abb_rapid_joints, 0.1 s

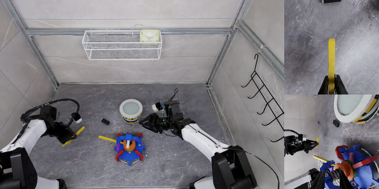R joints 22 81 49 -9 -44 50, 296 -66 169, 24 84 -49, 0 -50 -86, 25. L joints 12 83 55 -53 22 52, 277 304 89, 22 -33 -92, -67 -73 10, 8. Camera -120 -51 885, 65 -1 -76, -2 -100 0
T_ROB_R: MoveAbsJ [21.8,81.1,48.5,-9.0,-44.0,49.8], vmax, fine, tool0;
T_ROB_R: g_MoveTo 25.4;
T_ROB_L: MoveAbsJ [12.4,82.8,55.0,-52.7,21.6,52.1], vmax, fine, tool0;
T_ROB_L: g_MoveTo 8.5;

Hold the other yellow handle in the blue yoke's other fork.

T_ROB_R: MoveAbsJ [22.2,81.6,47.1,-2.7,-45.9,52.7], vmax, fine, tool0;
T_ROB_R: g_MoveTo 26.7;
T_ROB_L: MoveAbsJ [4.9,79.7,56.4,-53.6,24.2,47.8], vmax, fine, tool0;
T_ROB_L: g_MoveTo 0.0;
